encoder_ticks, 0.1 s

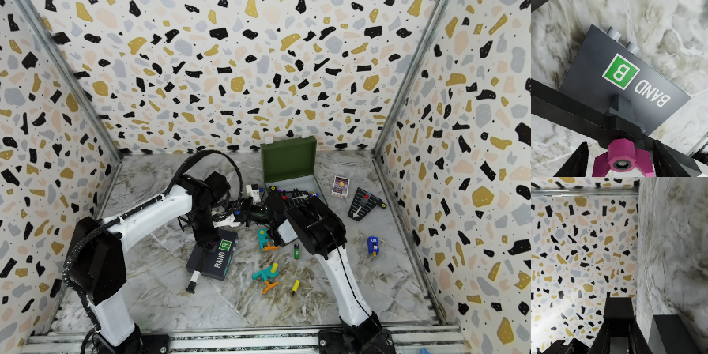R joints 31 137 64 73 -44 91, 406 66 97, 28 96 0, 0 0 -100, 16. L joints -35 106 86 -72 0 35, 277 113 121, -2 1 -100, -94 -34 1, 55. Camera -119 -55 884, 64 -2 -77, -3 -100 0
2400,3612,2775,2882,1553,3088,16,1652,3260,3029,1233,2045,2449,55

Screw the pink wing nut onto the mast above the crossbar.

2400,3612,2775,2882,1553,3088,6,1655,3260,3035,1230,2053,1997,55
